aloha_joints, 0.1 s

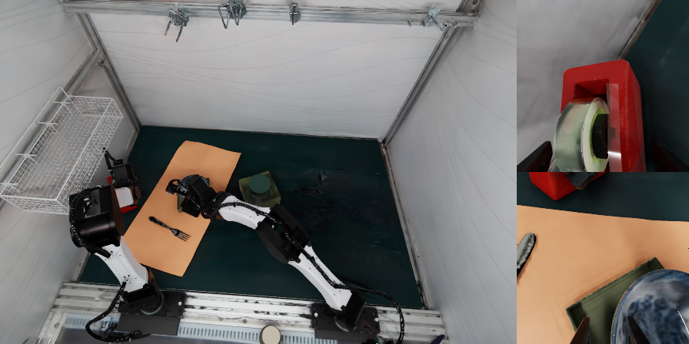R joints 57 145 115 -9 -4 -20, 351 269 60, 35 69 -63, 94 -28 21, 30. L joints 22 107 51 10 -23 5, 382 529 51, 43 60 -67, 54 -77 -35, 87. Camera -130 -40 977, 57 4 -82, 7 -100 0
[0.390, 1.870, 0.885, 0.180, -0.400, 0.086, 0.91, 0.996, 2.538, 2.009, -0.152, -0.077, -0.355, 0.32]

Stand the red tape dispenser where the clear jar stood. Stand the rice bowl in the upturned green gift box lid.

[0.390, 1.870, 0.885, 0.180, -0.400, 0.086, 0.92, 0.993, 2.533, 2.014, -0.184, -0.084, -0.352, 0.32]
